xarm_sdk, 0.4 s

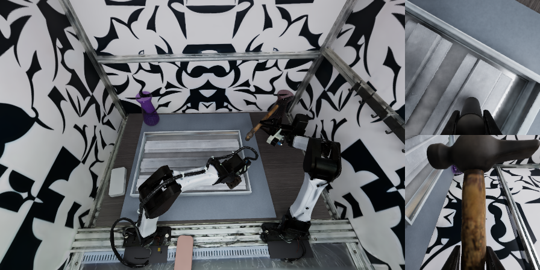R 479 -263 183, 34 94 -3, 3 2 100, 25. L 233 -99 66, 25 -41 -88, -87 -50 -1, 24. Camera -101 72 880, 60 -2 -80, -3 -100 0
right.set_servo_cartesian([479.0, -262.8, 182.6, 91.8, -1.2, 159.9])
right.set_gripper_position(237)
left.set_servo_cartesian([233.3, -99.2, 66.2, -179.3, -28.6, -60.5])
left.set_gripper_position(219)

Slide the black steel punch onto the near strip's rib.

right.set_servo_cartesian([479.0, -262.8, 182.7, 91.8, -1.2, 159.9])
right.set_gripper_position(0)
left.set_servo_cartesian([234.0, -98.8, 68.0, -179.6, -30.0, -60.4])
left.set_gripper_position(88)
